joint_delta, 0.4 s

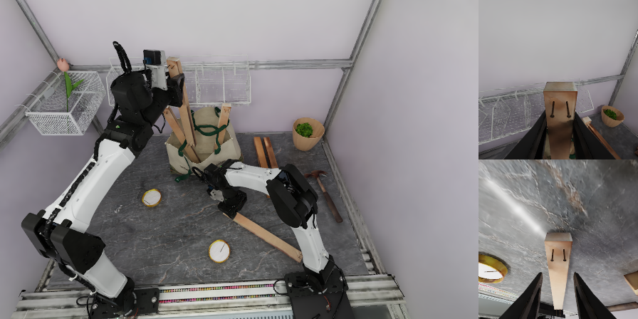R joints 44 119 89 -67 2 -6, 262 -60 46, -8 -12 -99, 77 -64 1, 46. L joints -25 96 106 -6 -3 -1, 476 94 503, 93 -37 5, -37 -93 1, 32. Camera -135 -24 855, 63 -7 -77, -10 -99 2

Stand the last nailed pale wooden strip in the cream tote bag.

R498524485530498501501 L499481350646450477468
